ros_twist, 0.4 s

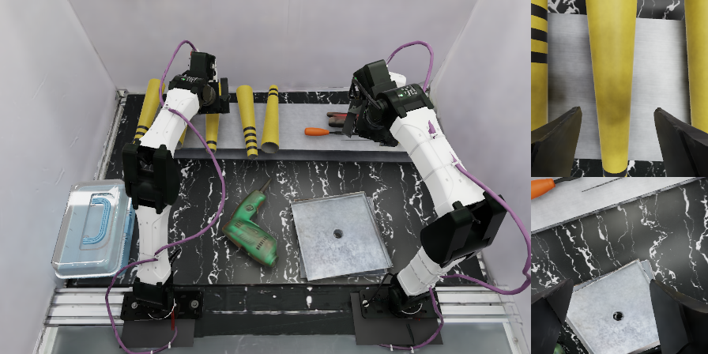R 363 -219 246, 54 -19 -82, -32 -95 0, 72. L 546 204 142, 64 1 -77, 3 -100 2, 69. Camera -174 33 940, 51 1 -86, 0 -100 -1

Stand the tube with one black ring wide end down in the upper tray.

right_twist: {linear: {x: 0.000, y: 0.000, z: 0.000}, angular: {x: 0.00, y: 0.00, z: 0.00}}
right_gripper: {position: 0.072}
left_twist: {linear: {x: 0.031, y: 0.001, z: -0.063}, angular: {x: 0.00, y: 0.00, z: 0.00}}
left_gripper: {position: 0.067}
